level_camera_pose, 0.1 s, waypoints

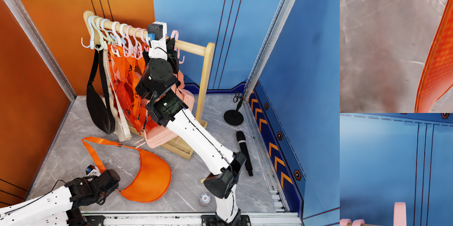R -2 288 513, 36 -24 90, 93 -2 -37, 8. L -287 839 263, 1 89 46, 75 -31 58, 38. Camera 873, -2 77 63, 100 2 0
R499572378536476590593498463008 L428710316501589546575469558038

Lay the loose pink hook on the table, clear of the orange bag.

R494574371525476594597497474000 L429708315503589546575468558040
